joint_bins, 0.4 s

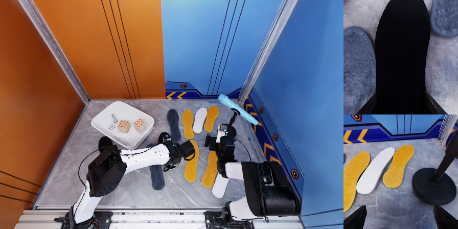R joints 1 89 21 43 5 3, 381 -313 81, 91 -8 -41, -9 -100 -1, 92. L joints -60 127 95 -50 -28 -73, 290 -43 32, 47 15 -87, 26 -97 -2, 64. Camera -61 -64 788, 65 0 -76, 0 -100 -1

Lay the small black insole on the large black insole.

128 128 128 128 128 128 255 128 128 128 128 128 128 65
